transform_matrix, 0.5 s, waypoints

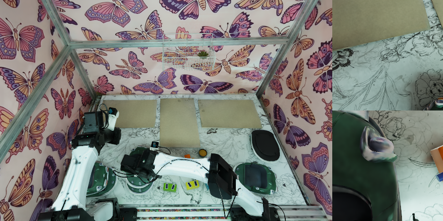R 194 135 81, 41 -3 -91, -15 -99 -3, 45. L 316 301 204, 64 -15 -76, -23 -97 -1, 25. Camera -116 61 883, 63 1 -77, -1 -100 -2
right matrix: 0.897 -0.154 0.414 0.194 -0.154 -0.987 -0.034 0.135 0.414 -0.033 -0.910 0.081; gripper: 0.045
left matrix: 0.736 -0.230 0.637 0.316 -0.178 -0.973 -0.145 0.301 0.654 -0.007 -0.757 0.204; gripper: 0.025

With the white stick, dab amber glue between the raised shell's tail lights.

right matrix: 0.902 -0.141 0.409 0.197 -0.150 -0.989 -0.009 0.138 0.405 -0.053 -0.913 0.084; gripper: 0.044
left matrix: 0.735 -0.230 0.637 0.316 -0.178 -0.973 -0.146 0.301 0.654 -0.006 -0.757 0.204; gripper: 0.024
